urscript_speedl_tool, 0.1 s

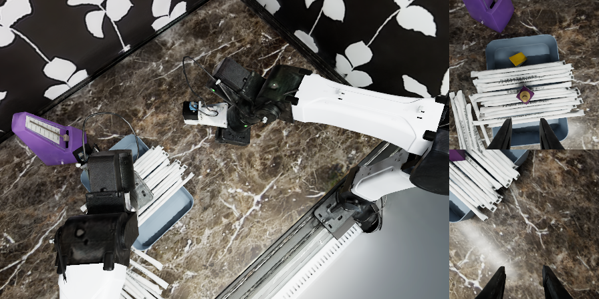R -7 636 240, -42 91 1, 6 1 100, 44. L -208 595 97, -29 88 38, 80 1 60, 30. Camera 781, 0 96 30, 100 0 0

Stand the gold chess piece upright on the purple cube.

halt
